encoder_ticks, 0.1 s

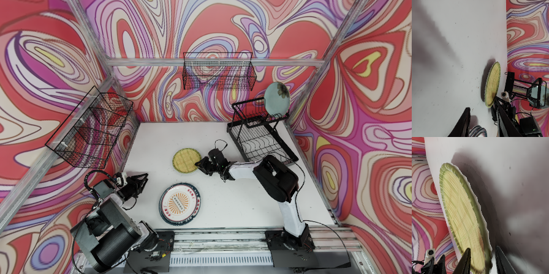R joints 44 126 69 20 -17 79, 361 108 23, 36 74 -57, -26 -51 -82, 31. L joints 48 77 24 -10 60 -30, 263 375 78, 80 -40 -45, 39 -23 89, 32. Camera -51 62 794, 63 0 -77, -1 -100 0
2547,3478,2835,2274,1852,2944,31,2590,2919,2323,1937,2730,1710,32

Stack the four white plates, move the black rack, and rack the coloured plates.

2552,3480,2847,2254,1865,2949,32,2588,2920,2311,1920,2736,1722,32
